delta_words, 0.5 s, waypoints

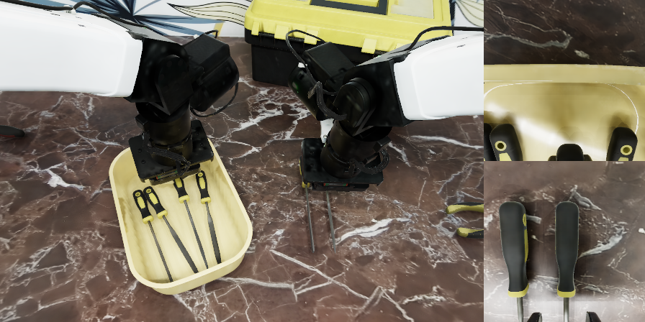R 129 446 311, 2 97 23, 100 -1 -4, 29. L -109 437 326, -11 97 21, 92 2 38, 16. Camera 481, -1 78 63, 100 1 0

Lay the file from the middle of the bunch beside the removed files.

R left 36 up 80 near 23 ccw 5 tipleft 18 open 9 L right 44 up 85 away 1 tipaway 6 cw 5 tipright 18 close 16
